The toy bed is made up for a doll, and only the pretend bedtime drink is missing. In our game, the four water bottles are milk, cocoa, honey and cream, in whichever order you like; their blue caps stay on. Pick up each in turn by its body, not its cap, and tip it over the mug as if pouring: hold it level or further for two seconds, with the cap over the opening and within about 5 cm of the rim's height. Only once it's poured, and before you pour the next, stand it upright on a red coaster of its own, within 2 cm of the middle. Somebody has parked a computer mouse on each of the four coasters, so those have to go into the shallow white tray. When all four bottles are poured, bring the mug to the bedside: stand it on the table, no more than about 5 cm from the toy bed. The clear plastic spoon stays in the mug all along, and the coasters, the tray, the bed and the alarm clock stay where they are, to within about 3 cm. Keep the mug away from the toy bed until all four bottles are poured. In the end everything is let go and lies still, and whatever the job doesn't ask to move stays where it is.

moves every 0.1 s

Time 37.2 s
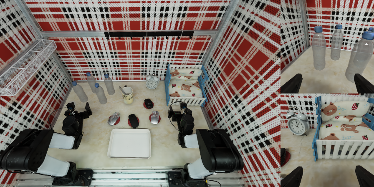C550 R567672362504522597600497497087 L403661361475507597597495525086

R502519494490503501487
R504538488481505502487
R497540484473506503493
R487532482471506504500
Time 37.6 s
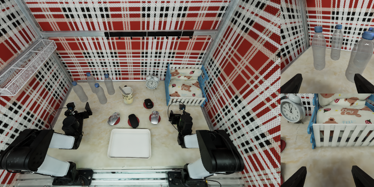C550 R566681359506540591600497495074 L403661361475507597597495525086

R477515483472505505500
R475508484471506505500
R475511479467507505500
R475514474463508504500
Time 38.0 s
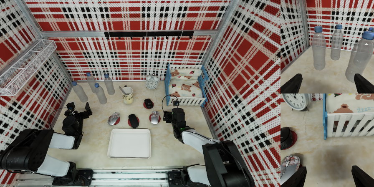C550 R556681357504561579600501494074 L403661361475507597597495525086

R473513468460509504500
R472509465458509503500
R469508465456509503500
R467508464454509502500
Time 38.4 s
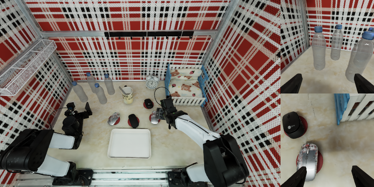C550 R543679354503584555599504489074 L403661361475507597597495525086

R465504474461507502500
R465499484468505502500
R474498490478503501500
R482498495485502501500
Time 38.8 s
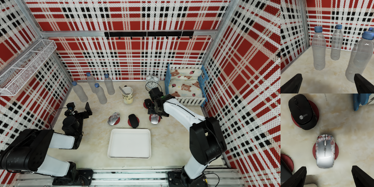C550 R531678354502595532599504485074 L403661361475507597597495525086

R492501491490502500500
R497501491493501499500
R498501492495501499500
R498500494497500499500
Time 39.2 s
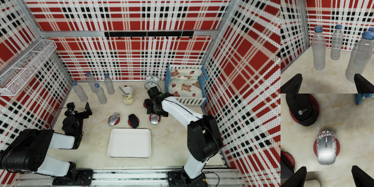C550 R531678353502596527599503483074 L403661361475507597597495525086

R498500496
R498499497
R498499498
hold
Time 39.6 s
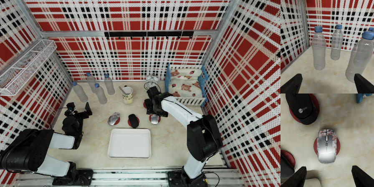C550 R530678352502597526599502483074 L403661361475507597597495525086

hold
hold
hold
hold
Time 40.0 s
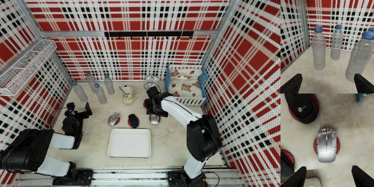C550 R530678351503597525599502483074 L403661361475507597597495525086

hold
R497501506502500501500
R495501512505500502500
R494513517506500503500
R493524521507500504500
R498539514503501502500
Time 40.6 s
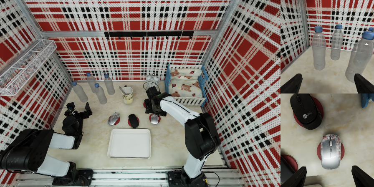C550 R528682355500596529598505483074 L403661361475507597597495525086

R504551505499501499500
R506544501498501499500
R506533501499501499500
R506520503
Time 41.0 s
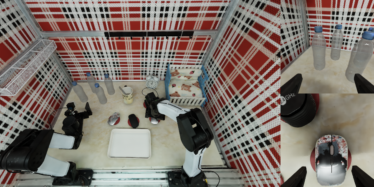C550 R528695355502597525599502483074 L403661361475507597597495525086

R506514502500501500500
R507511500
R506509499
R506506499
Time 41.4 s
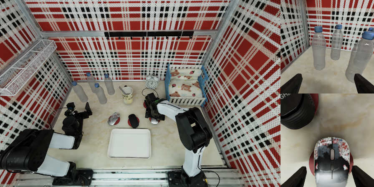C550 R528696355502597525598502483074 L403661361475507597597495525086

R506505499
R506505499
R506505499
R505505499
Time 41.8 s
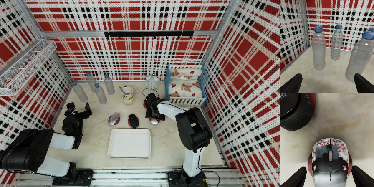C550 R529697355502597525598502482074 L403661361475507597597495525086

R503503499
R501502499
hold
hold
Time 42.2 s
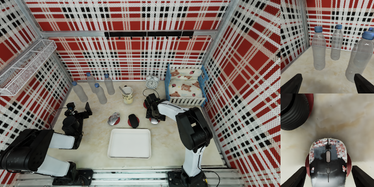C550 R530698355503597525598502482074 L403661361475507597597495525086

hold
hold
hold
R500500500500500500460
R500500500500500500460
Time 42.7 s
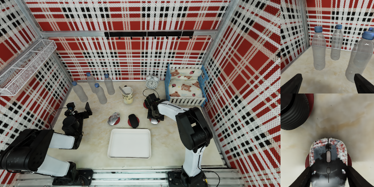C550 R530698355502597525598502482054 L403661361475507597597495525086

R500500500500500500460
R500500500500500500460
R500500500500500500460
R500500500500500500460
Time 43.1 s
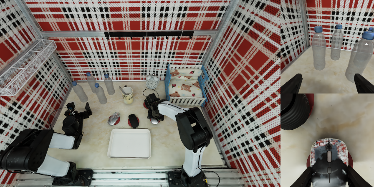C550 R530698355502597525598502482053 L403661361475507597597495525086

R503498493497500498490
R506497486494500497490
R503482486494496497490
R500467486494492498490
R486455481494480499490
R470445481496470502490
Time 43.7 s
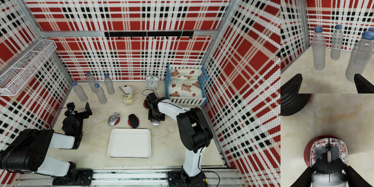C550 R530694351504599516600498492053 L403661361475507597597495525086

R449437479500460505490
R434436475503453507490
R428448465504449507490
R428458457504447507490
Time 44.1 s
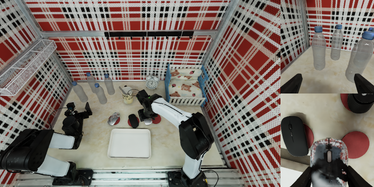C550 R510680345491598516593502537053 L403661361475507597597495525086

R428470453505447507490
R425474454507446508490
R424482456509449509490
R423489459510451510490
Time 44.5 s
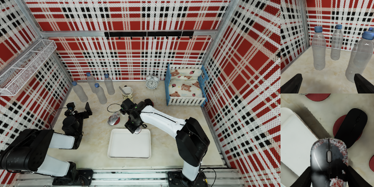C550 R491679330482598510565504576053 L403661361475507597597495525086

R430498470510462511490
R436508481508471512490
R456517492506483509490
R472523497504490507490
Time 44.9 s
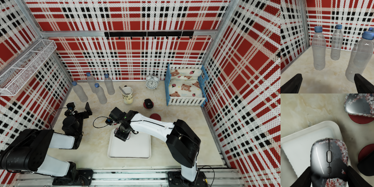C550 R472684322472596508535502594053 L403661361475507597597495525086

R486523498502495505490
R491522497501497503490
R491517498500498504490
R490512498500498504490
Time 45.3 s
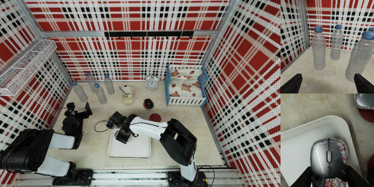C550 R473693321473596507533502594053 L403661361475507597597495525086

R490508498500498504490
R491506498500498504490
R494506497500499502490
R498506496500500500490
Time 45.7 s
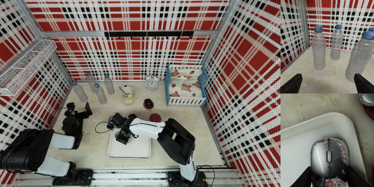C550 R473696321473596507533502594053 L403661361475507597597495525086

R502506496499501498490
R506507495499501496490
R505504496500501497490
R504503496
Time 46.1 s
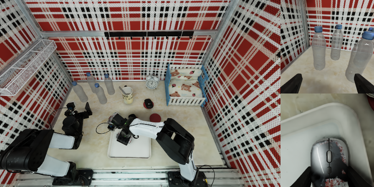C550 R474698321475597507533502594053 L403661361475507597597495525086

R502501496
R501501496
R501501495
R501501495
R501501496
R501501496
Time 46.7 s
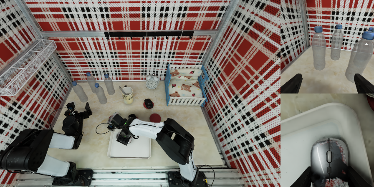C550 R474698321475597508534501594053 L403661361475507597597495525086

R502501497
R502501496
R502501496498500499514
R502501497498500499512
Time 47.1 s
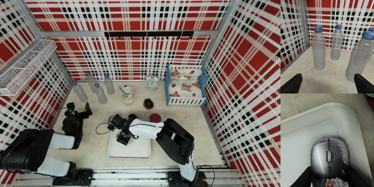C550 R474698320476597507534501594059 L403661361475507597597495525086

R502501497498500499511
R498498499
R496497501
R496497502
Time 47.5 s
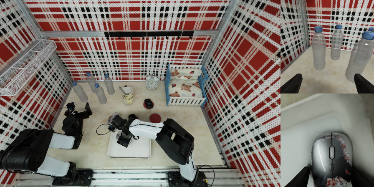C550 R475699319478597506534502594064 L403661361475507597597495525086

R500495499499500500500
R504492497498500498500
R504482497
R501471500
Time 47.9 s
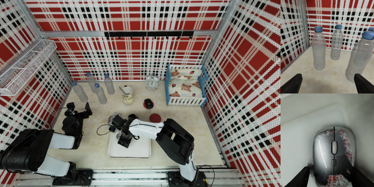C550 R477699318481598503534503594064 L403661361475507597597495525086

R501461500500500500500
R504454498500501499500
R508447501499508498500
R511444505497515497500
